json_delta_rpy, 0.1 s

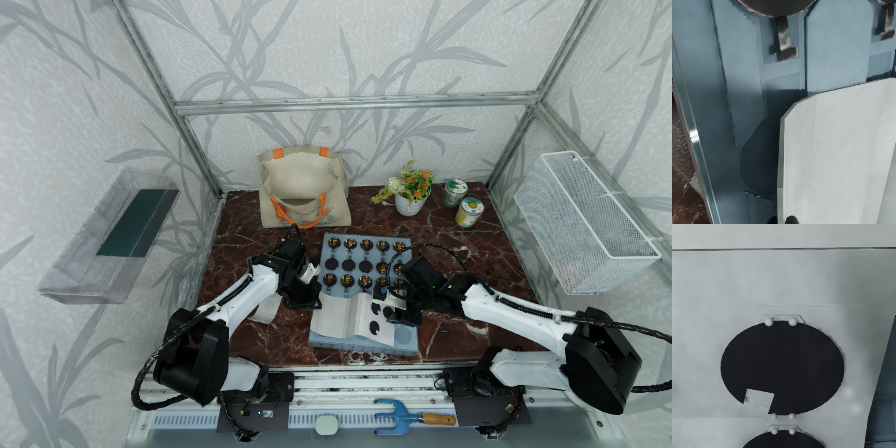R 175 -75 77, 9 51 -85, 98 -18 -1, 49. L 195 136 87, -9 -48 -87, -16 -86 49, 1. Camera -106 65 881, 60 1 -80, -2 -100 -3

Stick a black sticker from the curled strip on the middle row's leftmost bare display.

{"left": {"grip": 0.00}}
